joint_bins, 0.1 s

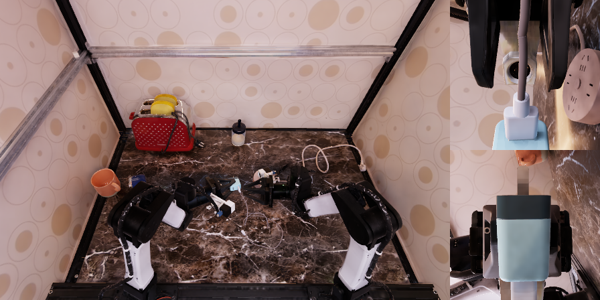R joints 22 107 40 55 -64 93, 310 -20 139, 7 99 -9, -26 -7 -96, 29. L joints -24 109 32 71 39 79, 342 35 125, 44 -89 -8, -27 -5 -96, 27. Camera -124 62 885, 64 0 -77, 0 -100 1

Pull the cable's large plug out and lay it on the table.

130 129 129 128 130 129 81 128 128 128 128 128 128 1
